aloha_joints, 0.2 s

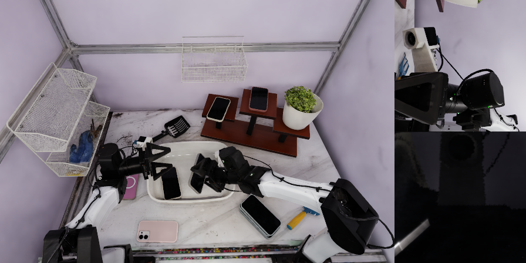R joints 44 91 54 0 -17 75, 282 41 134, 34 74 -58, -21 -54 -81, 75. L joints 3 72 35 26 78 -82, 284 153 248, 24 -97 -4, 6 -3 100, 88. Camera -116 57 878, 64 -1 -77, -2 -100 0
[0.050, 1.250, 0.614, 0.451, 1.362, -1.435, 0.99, 0.766, 1.596, 0.944, 0.008, -0.304, 1.311, 0.85]

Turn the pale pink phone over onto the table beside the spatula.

[-0.045, 1.259, 0.576, 0.686, 1.293, -1.603, 1.00, 0.789, 1.488, 0.809, 0.486, -0.444, 1.503, 0.71]
